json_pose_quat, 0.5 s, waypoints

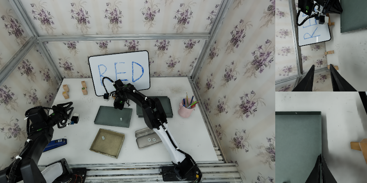R 424 75 29, 7 45 -89, 99 -16 -1, 2. L 326 307 190, 87 -41 -28, -26 10 -96, 34. Camera -146 -66 863, 65 -2 -76, -2 -100 0
{"right": {"position": [0.424, 0.075, 0.029], "rotation": [0.156, -0.742, -0.628, -0.177], "gripper": 0.002}, "left": {"position": [0.326, 0.307, 0.190], "rotation": [0.318, -0.436, 0.669, -0.511], "gripper": 0.034}}

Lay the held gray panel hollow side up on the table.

{"right": {"position": [0.424, 0.073, 0.019], "rotation": [0.155, -0.744, -0.627, -0.172], "gripper": 0.000}, "left": {"rotation": [0.318, -0.435, 0.669, -0.512]}}
